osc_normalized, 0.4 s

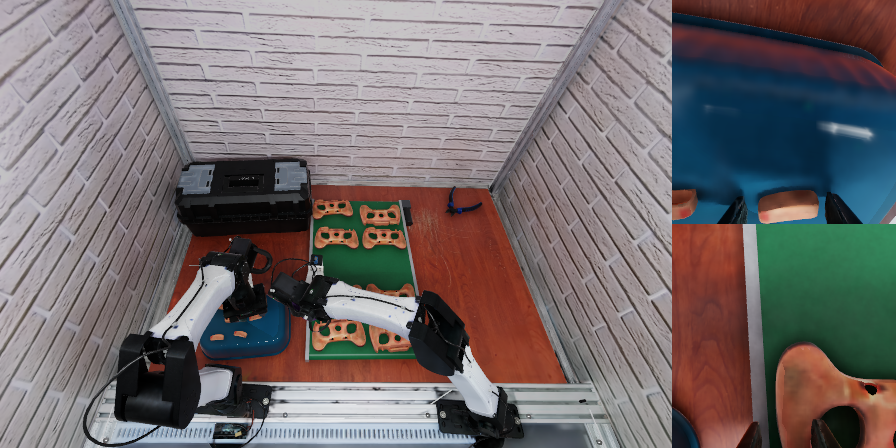R 263 122 67, 53 2 -85, 1 -100 -1, 28. L 189 276 84, -3 -11 -99, 34 -94 9, 41. Camera -110 72 900, 60 1 -80, 6 -100 4

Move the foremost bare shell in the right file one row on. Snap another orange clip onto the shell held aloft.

[0.002, -0.001, -0.001, 0.004, -0.001, 0.000, 0.37, 0.002, 0.001, -0.001, 0.000, 0.000, 0.000, 0.13]
